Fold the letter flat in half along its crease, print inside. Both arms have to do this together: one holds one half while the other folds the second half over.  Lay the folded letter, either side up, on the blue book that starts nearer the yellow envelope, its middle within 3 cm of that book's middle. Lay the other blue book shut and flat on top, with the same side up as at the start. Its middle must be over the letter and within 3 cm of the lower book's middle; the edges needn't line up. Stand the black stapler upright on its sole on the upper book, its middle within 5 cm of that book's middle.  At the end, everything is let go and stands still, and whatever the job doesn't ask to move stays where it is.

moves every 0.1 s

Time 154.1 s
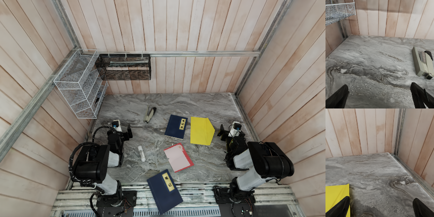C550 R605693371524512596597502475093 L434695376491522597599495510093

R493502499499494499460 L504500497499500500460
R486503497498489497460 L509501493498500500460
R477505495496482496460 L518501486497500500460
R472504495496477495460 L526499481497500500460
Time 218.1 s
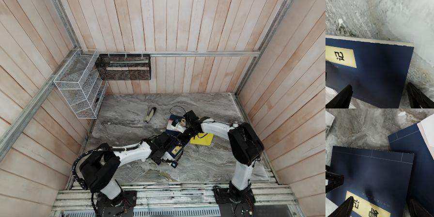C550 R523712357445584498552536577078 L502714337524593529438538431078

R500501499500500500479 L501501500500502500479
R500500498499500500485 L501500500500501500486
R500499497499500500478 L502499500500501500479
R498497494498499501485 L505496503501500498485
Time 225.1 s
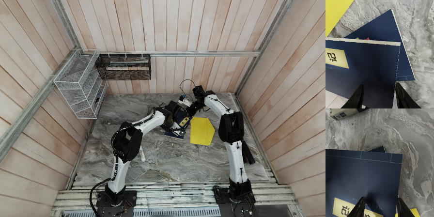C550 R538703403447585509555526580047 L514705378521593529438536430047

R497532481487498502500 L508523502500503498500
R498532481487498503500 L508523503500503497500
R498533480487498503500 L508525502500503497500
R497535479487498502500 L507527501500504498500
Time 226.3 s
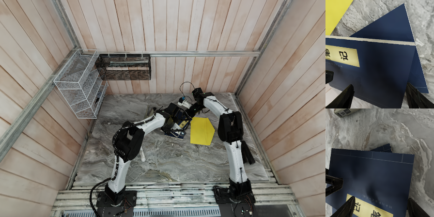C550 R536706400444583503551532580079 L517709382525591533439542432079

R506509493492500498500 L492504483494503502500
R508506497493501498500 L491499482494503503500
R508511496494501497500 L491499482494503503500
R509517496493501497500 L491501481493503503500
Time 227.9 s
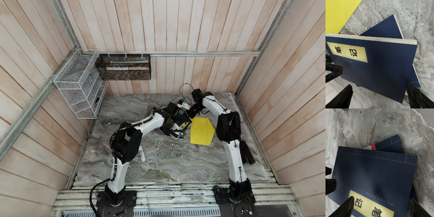C550 R536708396444583494550540577080 L516706378527591530437541434081

R504498507503501498500 L495509494497499503500
R504499506503501498500 L494508495497499503500
R503499505503501498500 L495506498498499502500
R503500503 L497504499
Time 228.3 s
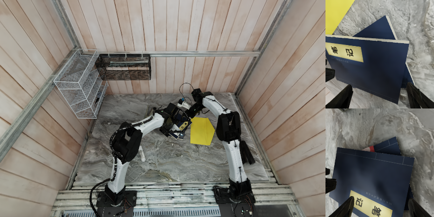C550 R536708397444583496551538577080 L515707377526592528437538433081

R503500502 L499503500
R502499500 L499503500
R502499499 L499503500
R501499498 L499503500
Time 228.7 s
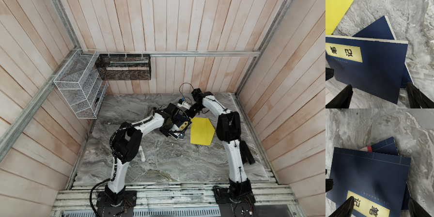C550 R537708398445584497551536578080 L515708377526593528436538433081

R501498498 L499502501
R501498498
R500497499
R500497499
R500497499
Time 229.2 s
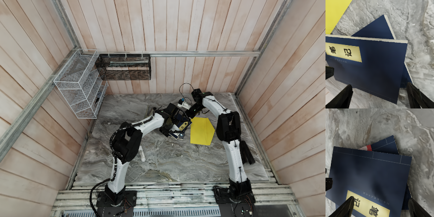C550 R537709398445584497551537578080 L515708377525593528436538433081

R500497500
R500497501
R500498501
hold
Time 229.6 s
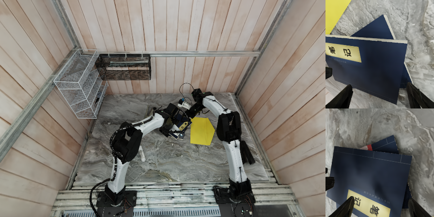C550 R537708398445584497552537577080 L515708377525593528436538433081

hold
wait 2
R501490502499502499500 L499495499500501499500
R502482503499503498500 L496491497500502499500
R510471501498507496495 L493485495500504498500
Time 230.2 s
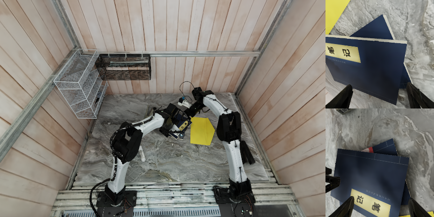C550 R537704399445584498553536577079 L514709377525593528436537432081

R519469497496510493495 L490479494500505497500
R520478493495509493500 L492476494501505496500
R528486487495510492500 L494470493502506495500
R534496481496509492500 L496469492502507494500
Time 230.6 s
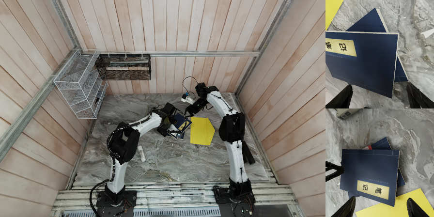C550 R543696397450587501562535571076 L511706376526593527436537433081

R540503475495510492500 L495470491501507494500
R542507478496510492500 L494471490501507494500
R541509482498510492500 L495472489501508495500
R540510482498509492500 L496472487501508495500
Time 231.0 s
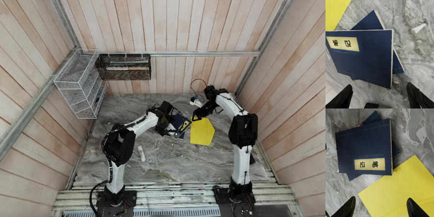C550 R557695388456590501571534562076 L509702375530592526434540436081

R540510481498509491500 L498473484501509494485
R540509481498509491500 L499474481501509494485
R540509480498509491500 L500474480501509494491
R541510479497509492500 L504475475501510493500
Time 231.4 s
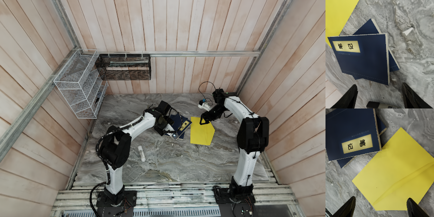C550 R568696382462593504578530554076 L508698371533591525432541439066

R541510479497509492500 L507476470501510492500
R541511478497509491500 L510477465501511492500
R540511477496508491500 L514476464502512491500
R540511477496508491500 L519475463503513490500
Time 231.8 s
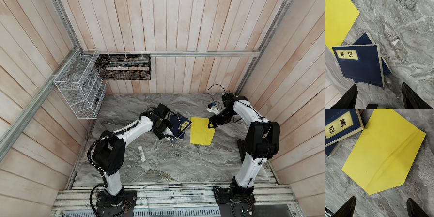C550 R580696375469595506586525545076 L507696363537590522431543442066

R541511477496508492500 L519476462503513490500
R542512475495508492500 L519476463503512489500
R542511474495508491500 L519477463502512489500
R541511475495507491500 L518477463502512489500
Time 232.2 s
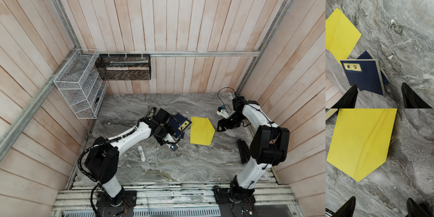C550 R595697367477597507593520532076 L511692351545587518428548450066

R540511474494506491500 L518477463502512489500
R540512474494506492500 L518477462502512489500
R540512472494506492500 L518477462502511489500
R540512471493506492500 L517477463502511489500
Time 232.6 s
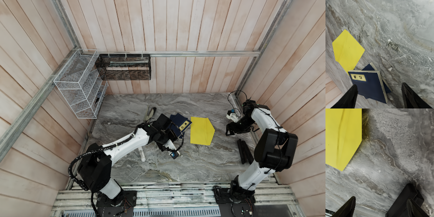C550 R608697359485599506597514522076 L515689340552584514426552457066

R540511472494506492500 L517478463501510489500
R539511473494505492500 L516479464501510490500
R527511479494503494500 L513481473500508491500
R523510482494502495500 L511483477500507492500
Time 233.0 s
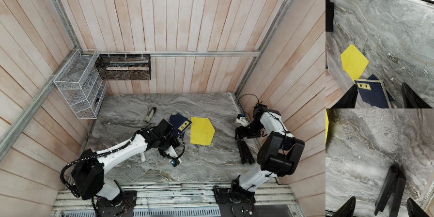C550 R620698353492599505599508512076 L517687331557582511426556463066

R521510484494501496500 L510484480500506492500
R521510482494501496500 L510485479500506492500
R520510483494502496500 L510484480500506492500
R516510485495501497500 L509484483501505493500
